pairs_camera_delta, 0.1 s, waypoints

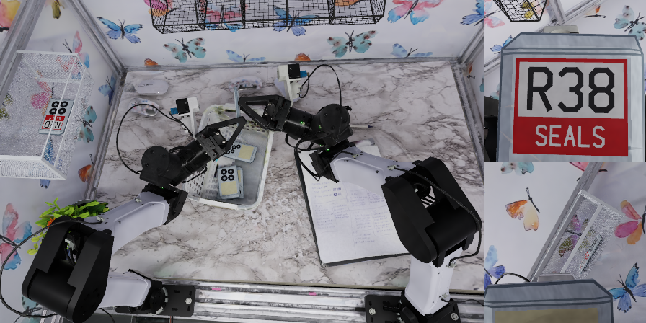R 6 -122 675, -94 -33 -2, 0 -8 100, 75. L -7 -82 672, 81 -59 -3, 2 9 -100, 57. Camera 854, -11 -41 -90

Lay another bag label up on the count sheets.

R: position x=+61 y=+15 z=+20 rotation rx=+4.7 ry=+9.7 rz=-12.0 grip=-39 | L: position x=+19 y=+34 z=+26 rotation rx=+4.3 ry=-11.9 rz=+10.1 grip=-12
